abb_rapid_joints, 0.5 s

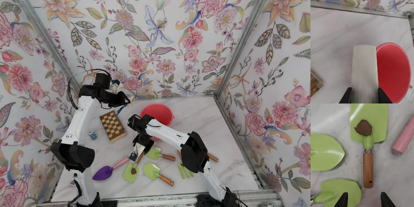R joints 51 130 119 -76 -16 -100, 251 73 90, -19 20 -96, 49 87 9, 43. L joints -10 117 132 -71 25 -15, 464 148 282, 43 -49 -76, -17 -87 47, 33. Camera -58 -13 822, 68 -1 -73, -5 -100 -3
T_ROB_R: MoveAbsJ [51.0,130.4,118.8,-76.4,-16.0,-100.2], vmax, fine, tool0;
T_ROB_R: g_MoveTo 43.4;
T_ROB_L: MoveAbsJ [-10.4,117.4,132.2,-71.3,24.6,-14.7], vmax, fine, tool0;
T_ROB_L: g_MoveTo 33.2;

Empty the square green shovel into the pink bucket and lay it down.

T_ROB_R: MoveAbsJ [51.3,130.8,121.0,-76.2,-20.8,-101.0], vmax, fine, tool0;
T_ROB_R: g_MoveTo 42.0;
T_ROB_L: g_MoveTo 0.0;
